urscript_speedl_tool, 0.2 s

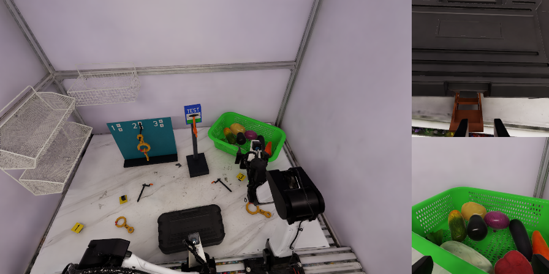R 195 681 575, 4 9 100, 100 2 -5, 92. L -34 754 170, -9 71 70, 99 -4 17, 21. Camera 822, -1 72 70, 100 1 0

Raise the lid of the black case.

speedl(in_tool([0.000, 0.000, 0.000, 0.00, 0.00, 0.00]), a=5) # right
rq_move(0) # right
speedl(in_tool([0.000, 0.001, 0.000, 0.01, -0.02, -0.01]), a=5) # left
rq_move(200) # left
